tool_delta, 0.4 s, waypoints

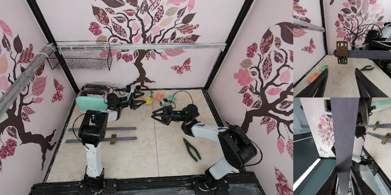R 53 608 421, -99 -12 -4, -12 99 -4, 27. L -11 637 568, 98 -12 15, 15 -2 -99, 61. Camera 889, 1 74 67, 100 -2 0

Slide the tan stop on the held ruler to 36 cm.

R500496499501500499473 L500499501501500500501
